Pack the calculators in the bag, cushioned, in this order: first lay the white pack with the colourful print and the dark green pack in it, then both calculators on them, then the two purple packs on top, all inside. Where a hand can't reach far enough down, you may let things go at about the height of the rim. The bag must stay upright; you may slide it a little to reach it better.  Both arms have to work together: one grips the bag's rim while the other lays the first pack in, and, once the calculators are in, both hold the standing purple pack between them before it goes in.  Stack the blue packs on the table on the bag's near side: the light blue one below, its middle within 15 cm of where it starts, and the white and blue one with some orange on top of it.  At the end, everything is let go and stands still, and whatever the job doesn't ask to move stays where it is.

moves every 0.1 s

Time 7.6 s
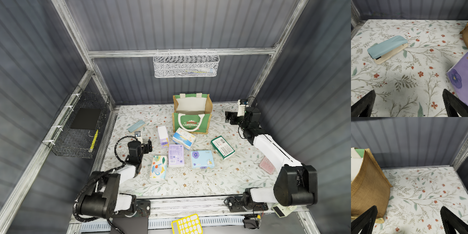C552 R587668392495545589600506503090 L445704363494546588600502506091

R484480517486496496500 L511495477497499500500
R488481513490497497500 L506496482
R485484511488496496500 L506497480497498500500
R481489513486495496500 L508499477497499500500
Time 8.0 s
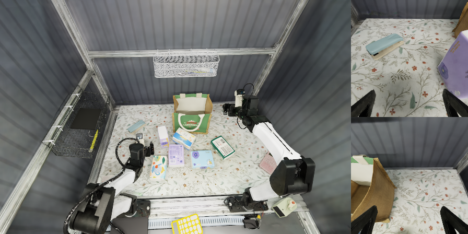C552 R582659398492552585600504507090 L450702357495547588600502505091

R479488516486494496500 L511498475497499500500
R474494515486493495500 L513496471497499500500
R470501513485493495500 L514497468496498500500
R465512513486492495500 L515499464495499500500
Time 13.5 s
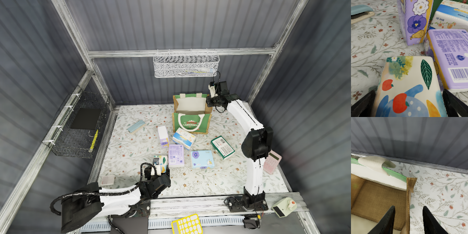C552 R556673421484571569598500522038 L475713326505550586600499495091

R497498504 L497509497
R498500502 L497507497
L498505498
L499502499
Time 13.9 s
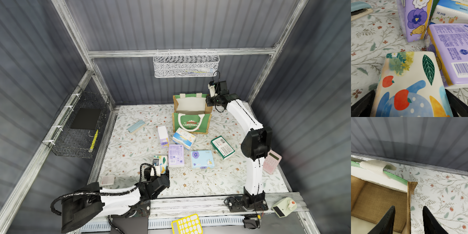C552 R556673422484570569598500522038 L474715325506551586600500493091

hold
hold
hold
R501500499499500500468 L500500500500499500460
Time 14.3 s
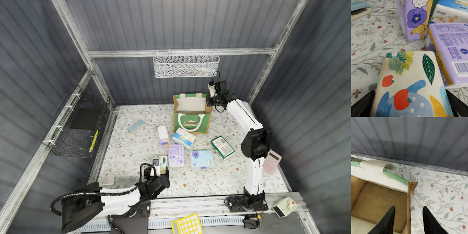C552 R556673422484570569598500522029 L474715325506552586600500493085

R500500499499500500468 L500500500500499500460
R501501499499500500486 L499500500500499500460
R501502498 L500500500500499500460
R501502498 L500500500500499500460
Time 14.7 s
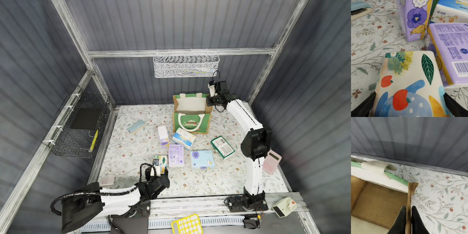C552 R556672422484570569597500522006 L474715325506552585600500493079

R501502498
R501502498499500500506 L498486500501500500490
R501502498 L497472500
R501502498 L496458502503500500490
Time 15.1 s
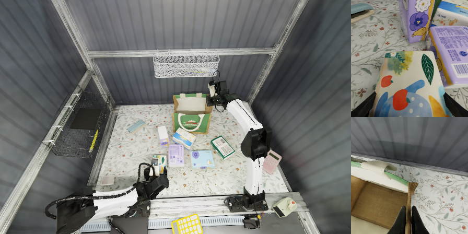C552 R556672422484570569597500522006 L473711325506551586600498494079

R501502499 L496451504505500500490
R501502499 L492454504505500504490
R500502499 L490470502503499506490
R501502499 L492468506503499506490
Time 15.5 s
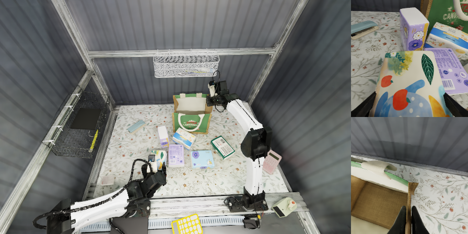C552 R556672422484570569597500522006 L472698326508547588600496493079

R501501499 L495463511504499505490
R500501499 L498452515506499502490
R500501498 L501461512506501501490
R500501499 L506461514505502500490
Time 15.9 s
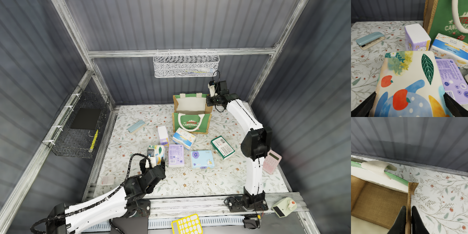C552 R556672422484570569597500522006 L471689329504544590600500496079

R500502499 L508461517505502501490
R500502499 L512451522506502499490
L512461517505503498490
L514462519505503497490
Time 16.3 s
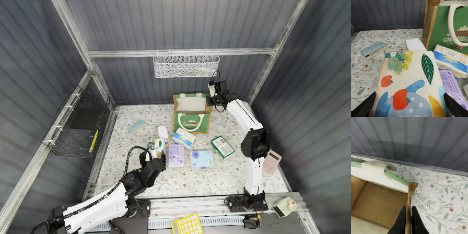C552 R556672422484570569597500522006 L472679334502542591600502497079

L516461522505503497490
L519453528506502497490
L518459522506503496490
L519460523507503495490
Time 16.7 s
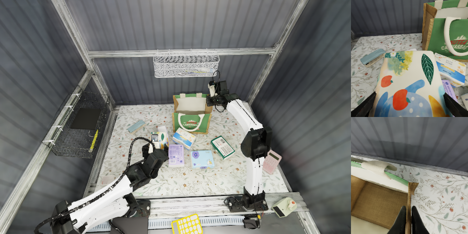C552 R556672422484570569597500522006 L475672341501542591600505497079

L519460526506503495490
L522454533507502495490
L519460525507503494490
L519461525507503495490
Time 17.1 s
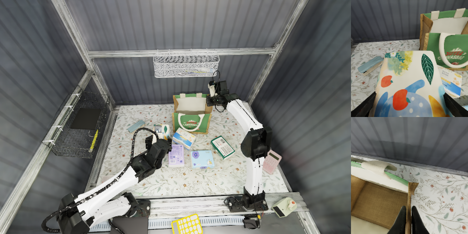C552 R556672422484570569597500522006 L480665349501541591600504497079

L520462528507503495490
L518465526506503496490
L520464527506503495490
L521463528506503495490
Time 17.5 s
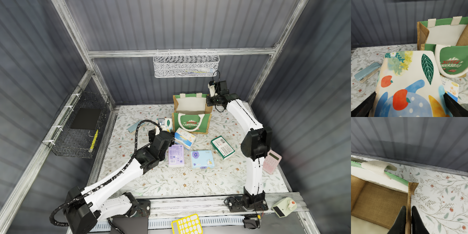C552 R556672422484570569597500522006 L484660356501540592600504497079

L524461534506502495490
L524463536506502496490
L524466536506502496490
L524468536505503497490
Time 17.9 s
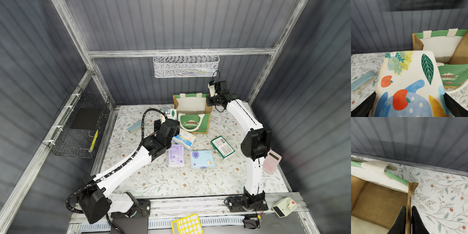C552 R556672422484570569597500522006 L490654368501539592600503497079

L524469536505503497490
L524470537504503497490
L524473537503502497490
L524476537503502498490
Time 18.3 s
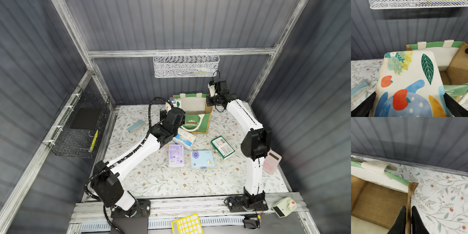C552 R556672422484570569597500522006 L498649380502538592600502497079

L524480537502502498490
L523483537502502498490
L522485537501502498490
L522487537501502498490
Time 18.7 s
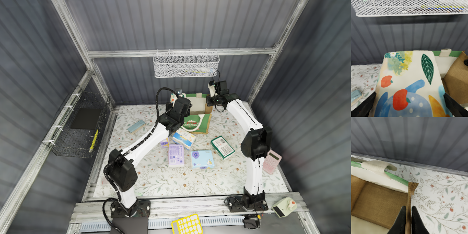C552 R556672422484570569597500522006 L505647392502539592600502498079

L522490537500503499490
L521494537
L514495525
L512498522500502499490
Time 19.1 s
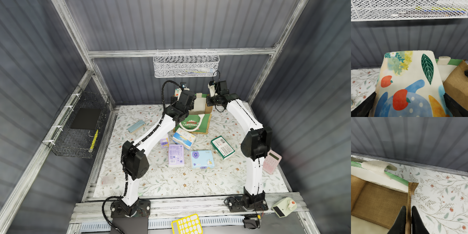C552 R556672422484570569597500522006 L510649402502541591600502497079

L512497521
L514494524501502498490
L509495517
L506498514
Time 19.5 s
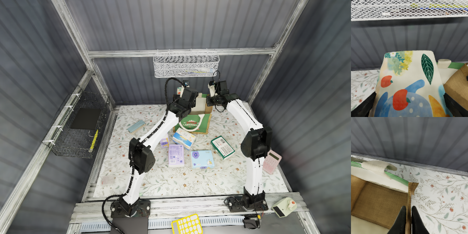C552 R556672422484570569597500522006 L513650408502543590600503497079

L505498512500502498490
L506495513501501497490
L507495513502501497490
L506496511501501497490
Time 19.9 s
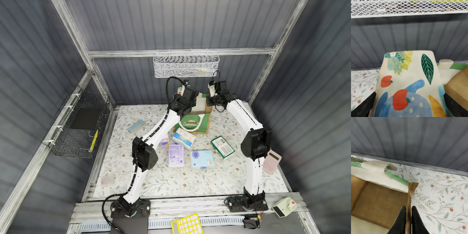C552 R556672422484570569597500522006 L514652411501545589600503497079

L506496511501502497490
L505496511502502497490
L504496510502501497490
L504494508502501497490
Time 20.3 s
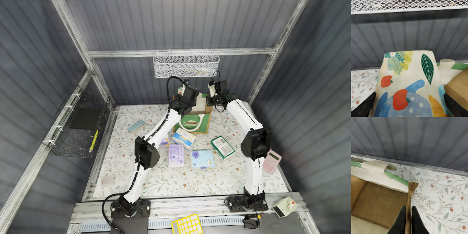C552 R556672422484570569597500522006 L515654413501546589600503497079

L504492507503501497490
L503491505503501497490
L503490504503501497490
L503490504503501496490
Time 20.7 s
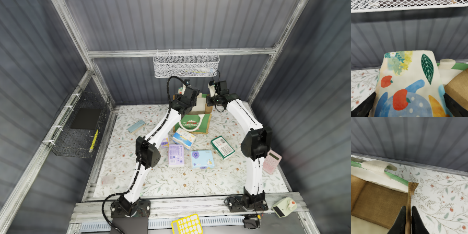C552 R556672422484570569597500522006 L515654413501547588600504496079

L503489505503501496490
L502491504503501497490
L502493504503501497490
L501497502
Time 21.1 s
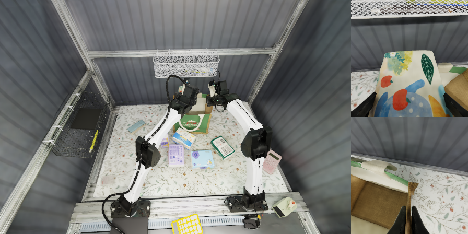C552 R556672422484570569597500522006 L515652414503545589600501496079

L501498501
hold
L500496499
L499493499
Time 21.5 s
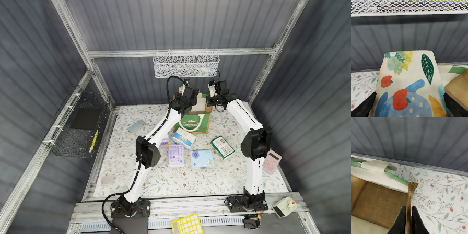C552 R556672422484570569597500522006 L516654415504545589600501495079

L499493499
L499494498
L499494498
L499494498
L498494498
L499494498
L499491497
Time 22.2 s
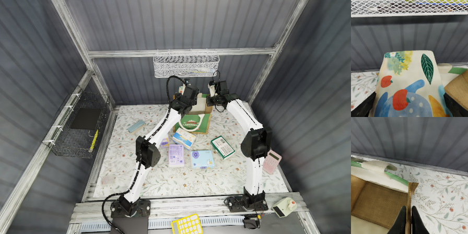C552 R556672422484570569597500522006 L516653415504544590600500495079

L499488496
L500494496502500500490
L500499496
L501512497
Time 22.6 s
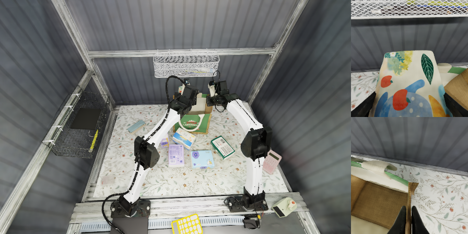C552 R556672422484570569597500522006 L515653414504544590600500495079

L502517499
L503517501
L503509502
L503503502503500499490
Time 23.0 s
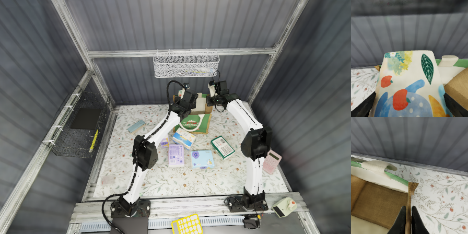C552 R556672422484570569597500522006 L515660414504545589600501495079

L503501501503500499490
L502504500
L502505500
L502506500
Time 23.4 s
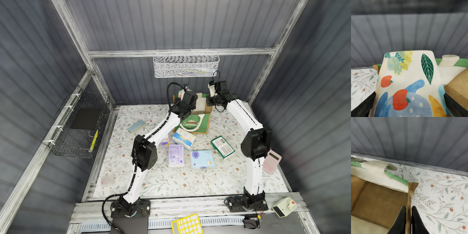C552 R556672422484570569597500522006 L515662414504544590600500495079

L502506500
L502504500
L502501500
L502498500
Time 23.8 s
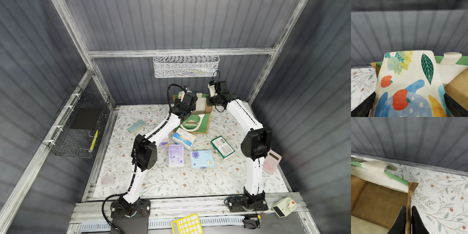C552 R556672422484570569597500522006 L515664414504544590600500495079

L502497499502500500514
L502498499501500500513
L501499499501500501511
hold
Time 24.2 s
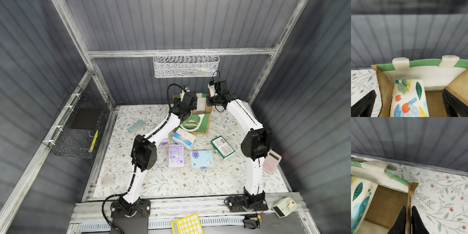C552 R556672422484570569597500522006 L515662414505542591600499495090

L500503499
L499506499
L499507499
L500507499
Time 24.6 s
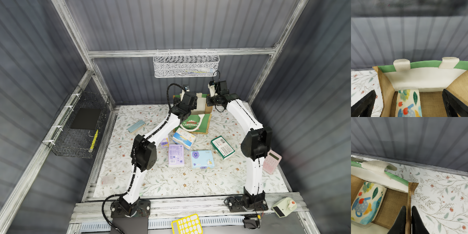C552 R556672422484570569597500522006 L515661414504541591600499496090

L500507499
L500506500
L500506499
L500505500
L500505500
L500504500
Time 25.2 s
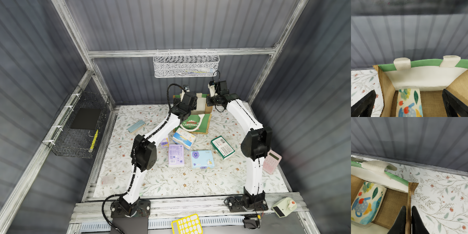C552 R556672422484570569597500522006 L515662414504542591600500496090

L501503500
L501503500
L501502500
L501502501
L501502501
L501502501
L501502501
L501502501
L501502501
L501502501
L501502501
R500500500500500500526 L501490496
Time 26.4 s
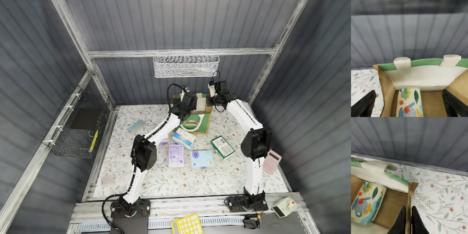C552 R556673421484571568597500522011 L515662414503542590600501496090

R500500500500500500526 L501478492500501500500
R501484494503500500522 L500474479500504499500
R502465490507500501508 L500472467501507499500
R504455480507499501526 L498476456501509499500
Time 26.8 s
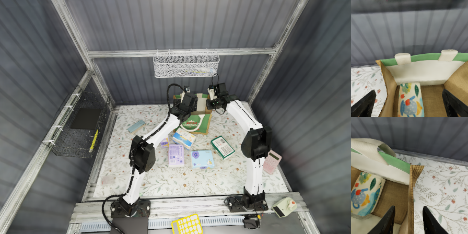C552 R557678416485577562597500523043 L515662408505546589600503493090

R505441473509499502522 L499470453503511498500
R502441482511499502511 L501469469505508496500
R501446489513499503526 L502473470505509496500
R500457493512498502526 L502480467504509496500
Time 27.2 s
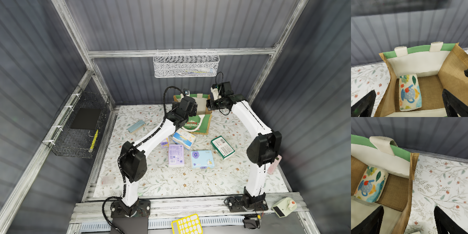C552 R559670408485577562597500523078 L514657396512545588599503485090

R501463484511497502519 L500488458502511497500
R501458477512496503506 L502483455503512496500
R502450471514495503500 L502481456505512495500
R502443472516494504500 L502483456505512495500
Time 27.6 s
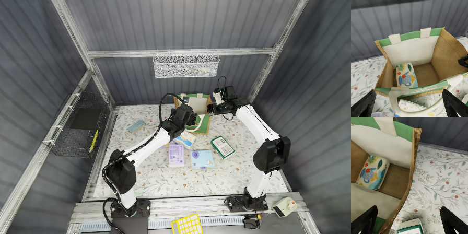C552 R561669397484579559597500525089 L514658382521547586597503474090

R503448472516492504500 L502489456504512496500
R503458472515491504500 L503492457504512496500
R504474475515490504500 L502495458503511496500
R505484480516490504500 L502496458503511496500
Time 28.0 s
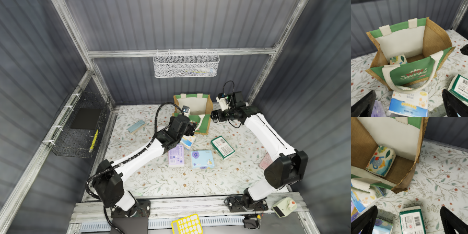C552 R563668383478578559594501533089 L514660368531547583593503464090

R505491487517491505500 L502497458503511496500
R504493493518491505500 L501499458503511496500
R502493498519492505500 L501501458503511496500
R502493500519493504500 L501502459503511496500
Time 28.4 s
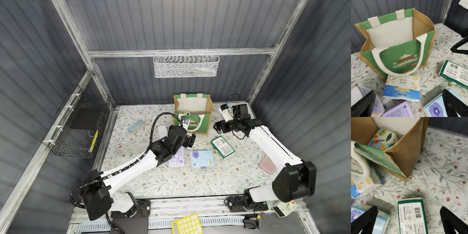C552 R567679373473578556592504539089 L514664354539547579589503454090

R502493501520494504500 L501503459503511496500
R503492502520494504500 L501504460502511496500
R504493502520495504500 L501505460502511496500
R503493503520495504500 L501506461502511496500
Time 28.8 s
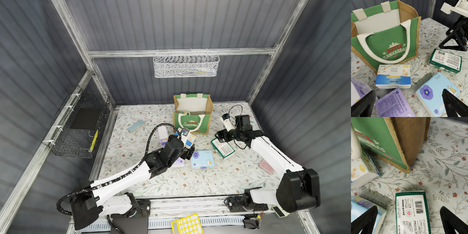C552 R570690366470577557591505542089 L514669341548547574583503444090

R503495503520495503500 L501508461501510496500
R504495504519495503500 L501509461501510496500
R504495504519495503500 L501510461501510496500
R504495505519495503500 L500511462501509496500
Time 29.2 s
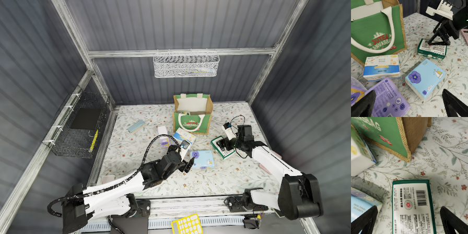C552 R573701359468576557590506544089 L514674327556548567575504434090

R504496504520495502500 L499511463501508496500
R504497504519495502500 L498511464501507496500
R502486511519495502500 L498512465500506495500
R499474520519496501500 L497512465499506495500
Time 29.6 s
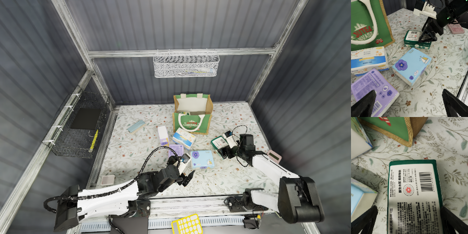C552 R576710353465575557589507546089 L515681314564548560567504426090

R497466525519497501500 L497513466499506495500
R497467524518497501500 L497513466499506495500
R497469521516498501500 L498514466499505496500
R497470520515498501500 L498514466499505496500
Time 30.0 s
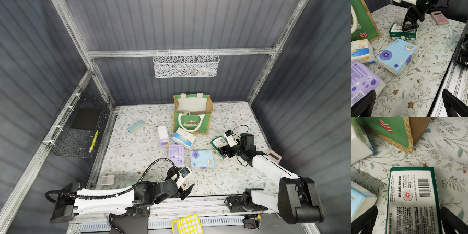C552 R575708356464571560588504547089 L515687300570549552558504419090

R498474518513499501500 L497514467499504496500
R499480515510499501500 L496514468498504495500
R500486511507499500500 L496513469498504495500
R500490508504500500500 L497513469498504495500
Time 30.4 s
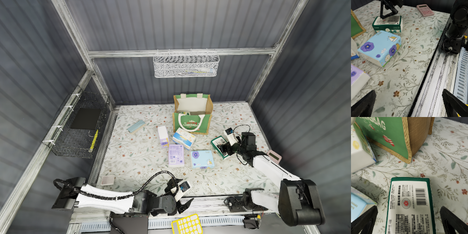C552 R574703359463566566587501549089 L514694287574550544549504413090

R501493505 L498513468497504495500
R501496502 L498514467497504496500
L498516468497503496500
L498516468497503496500
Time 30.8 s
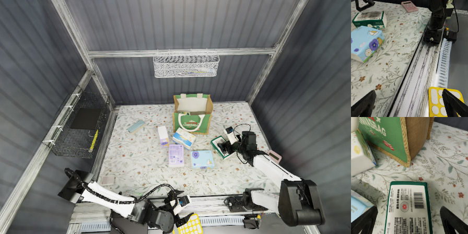C552 R574701360463564567587500549089 L514699274579550536539503408090

R501502499 L497516468497503497500
R501502499 L498514468497503496500
R501502499 L498511470496503496500
R500502499 L499509475496502496500
